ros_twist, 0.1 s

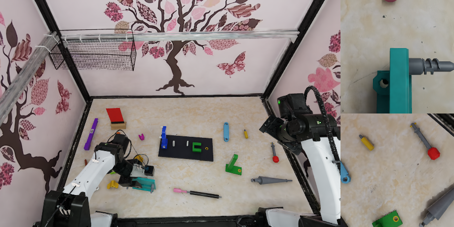R 247 -344 297, 42 -26 -87, -69 -71 -12, 89. L 175 185 92, -10 -49 -87, -98 19 1, 47. Camera -126 64 894, 64 -1 -77, -3 -100 0

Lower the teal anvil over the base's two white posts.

right_twist: {linear: {x: 0.000, y: 0.000, z: 0.000}, angular: {x: 0.00, y: 0.00, z: 0.00}}
right_gripper: {position: 0.089}
left_twist: {linear: {x: 0.000, y: 0.000, z: 0.000}, angular: {x: 0.00, y: 0.00, z: 0.00}}
left_gripper: {position: 0.042}
